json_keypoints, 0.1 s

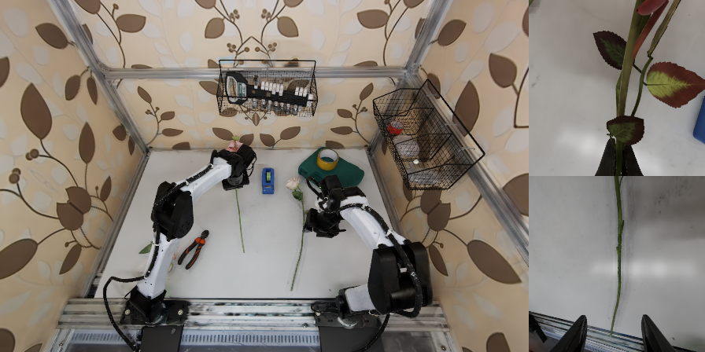R 237 -208 113, 4 33 -94, -16 -93 -33, 47. L 461 81 85, 35 14 -93, 29 -96 -4, 3. Camera -139 -61 899, 62 2 -78, 1 -100 -2
{"right": {"points": [232.5, -247.9, 226.4, 242.7, -177.5, 124.2, 231.8, -239.3, 102.2]}, "left": {"points": [419.4, 64.0, 196.1, 464.8, 69.8, 84.6, 458.1, 92.2, 85.5]}}

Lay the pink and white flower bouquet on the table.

{"right": {"points": [232.5, -247.8, 226.4, 242.8, -176.9, 124.4, 231.6, -239.9, 102.0]}, "left": {"points": [415.9, 64.2, 209.6, 463.3, 70.4, 99.0, 457.5, 89.6, 99.4]}}
